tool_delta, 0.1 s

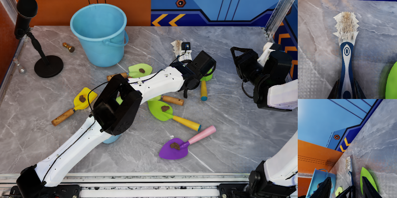R 311 583 567, -28 23 93, 48 87 -7, 47. L 135 702 599, -2 62 78, 100 -1 3, 22. Camera 720, 0 84 55, 100 0 0

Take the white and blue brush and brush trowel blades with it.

R500500500500500500499 L531499472497499497478
